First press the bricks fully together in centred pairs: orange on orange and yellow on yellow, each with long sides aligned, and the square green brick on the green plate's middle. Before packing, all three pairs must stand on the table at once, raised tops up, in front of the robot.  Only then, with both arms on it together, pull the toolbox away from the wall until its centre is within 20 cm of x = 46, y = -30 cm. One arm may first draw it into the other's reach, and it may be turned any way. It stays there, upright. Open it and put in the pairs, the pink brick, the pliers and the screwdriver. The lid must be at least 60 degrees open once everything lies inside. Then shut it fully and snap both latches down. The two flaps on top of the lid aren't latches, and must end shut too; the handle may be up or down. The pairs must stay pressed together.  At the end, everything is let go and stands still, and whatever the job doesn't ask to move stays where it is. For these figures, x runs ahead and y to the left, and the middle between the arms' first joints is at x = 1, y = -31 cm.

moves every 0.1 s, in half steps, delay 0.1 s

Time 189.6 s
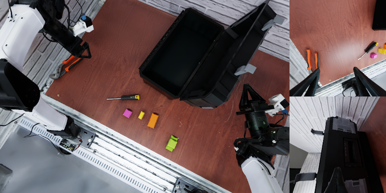C577 R591632291484503599501600497000 L431654336521598500570485430077

L426544494495510518507
L425546497495510518507
L412552499496510520500
L429544493495508516500
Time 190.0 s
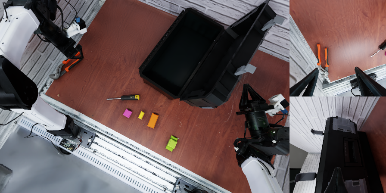C577 R591632291484503599501600497000 L420659339512599502569493427083

L434546493495508513500
L443546493495508512500
L443548493495508512500
L446546491494506510500
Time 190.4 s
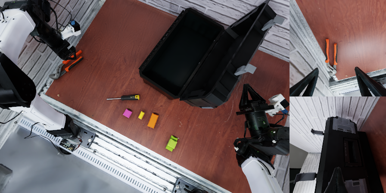C577 R591632291484503599501600498000 L411663341505600504567500426084

L456540488493506508500
L471532486491504504500
L478532482490504503500
L481534480489502501500
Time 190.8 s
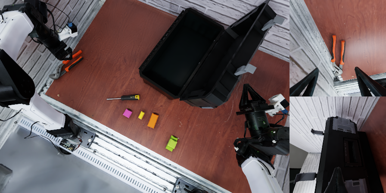C577 R591632291484503599501600498000 L406667343500600506565504424084

L482534478489502501500
L482536478488500499500
L481534476488500499500
L482534478490500498500
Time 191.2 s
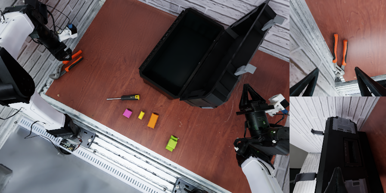C577 R591632291484503599501600498000 L404669344499600506565505424084

L485532474490500498500
L491526473490500498500
L494522474487500497500
L496520473487500497500
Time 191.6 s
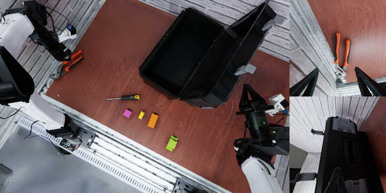C577 R591632291484503599501600498000 L403670344499600506565506424084

L496520473487500497500
L496516473489500496500
L497514477490500498500
L499512480492500497500
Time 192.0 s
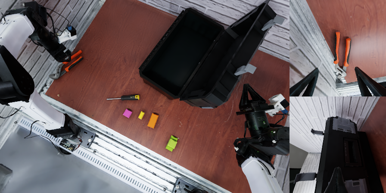C577 R591632291484503599501600498000 L402672342499600504565504424084

L503506487
L502504490
L501502493
L503500496
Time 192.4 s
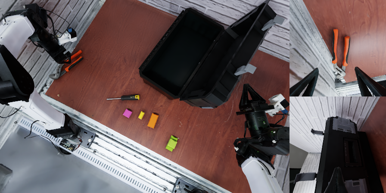C577 R591632291484503599501600498000 L402673341499600502564502424084

hold
hold
hold
hold
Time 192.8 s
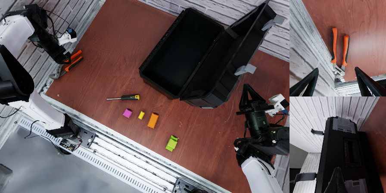C577 R591632291484503599501600498000 L402673341500600501564501424084

L502506499
L502512499
L501516497
L501518502
L499516507
L500516509505500502500
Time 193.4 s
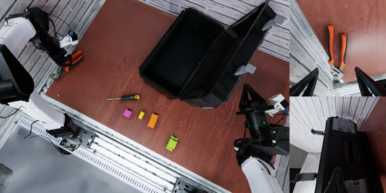C577 R591632291484503599501600498000 L403676338500600499565499424084

L499516512507500501500
L500518509505500502500
L500518509505500502500
L500518509505500502500
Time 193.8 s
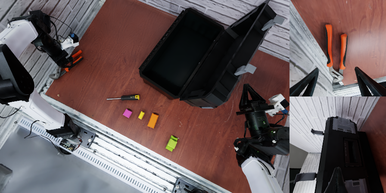C577 R591632291484503599501600498000 L403679338500600499565499424084

L500518509507500501500
L500518509507500501500
L499518512507500501500
L499516512507500501500
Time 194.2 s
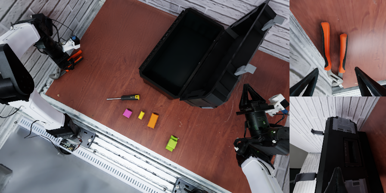C577 R591632291484503599501600498000 L403682337500600499564499424084

L499514512507500501500
L499516512
L499516512
L500518513
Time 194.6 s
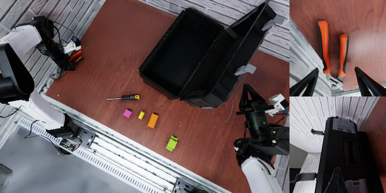C577 R591632291484503599501600498000 L403684337500600500564500424084

L500518513
L500514513
L500510513
L499510512
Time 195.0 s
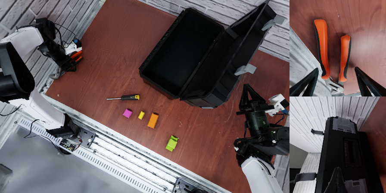C577 R591632291484503599501600498000 L403687337500600500565500424084

L499512512
L501514511
L499514512
L501514511
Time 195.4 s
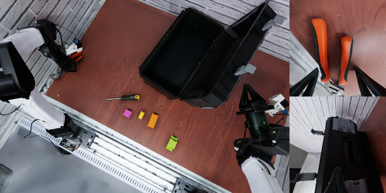C577 R591632291484503599501600498000 L403688337500600500565500424084

L500500500500500500500
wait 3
L502498508503500501500
L502496513505500502500
L511496504
L517496494
L524496486
L527498478
L534498474
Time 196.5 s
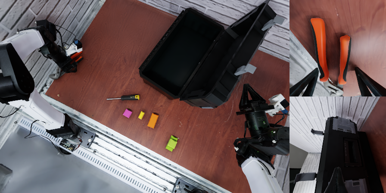C577 R591632291484503599501600498000 L404688335500600502565501424084

L534498474
L535498472
L532500471
L525500474496498497460
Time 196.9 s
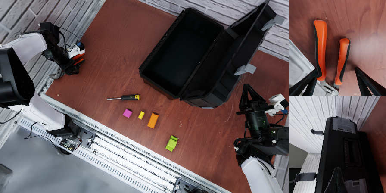C577 R591632291484503599501600498000 L407687334498600504565504424084

L520500477496498497460
L516500483496498497460
L512498488497500499460
L512498488497500499460
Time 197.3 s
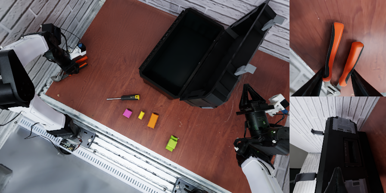C577 R591632291484503599501600498000 L408688332499600504565503424059

L512498488497500499460
L510486488497496499490
L507472488497492499490
L500472487497480499490
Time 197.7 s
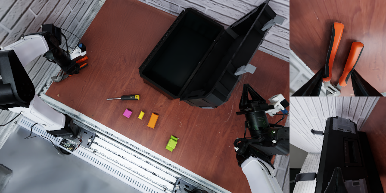C577 R591632291484503599501600498000 L409688331500600502566502425059

L491472491500466500490
L486476498504460503490
L482480504508458503490
L481486507509468505490
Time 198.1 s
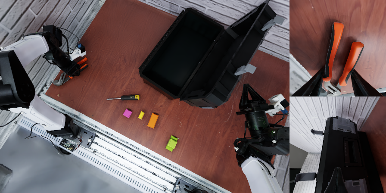C577 R591632291484503599501600498000 L409687328501600498576498435059

L481492512509478505490
L483496515509486505490
L482498513509490505490
L482498513509492505490
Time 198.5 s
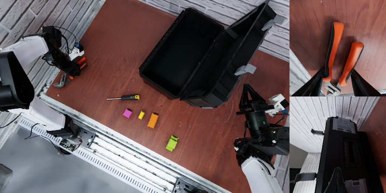C577 R591632291484503599501600498000 L409687328501600499580498440059

L482498513507494505490
L482498513507494505490
L482498513507494505490
L482498513507496505490
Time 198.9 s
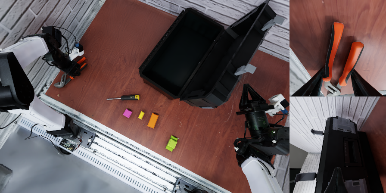C577 R591632291484503599501600498000 L409687328501600499581499441059

L482498513507496505490
L482498513507496505490
L481498512504496504490
L482498509504496504527
L482498509504496504527
L483498511504496504524
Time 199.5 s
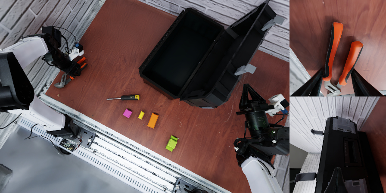C577 R591632291484503599501600498000 L409687328502600499581498441083

L500500500500500500500
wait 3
L498498501502498504500
L498494501506496508500
L498492501506496508500
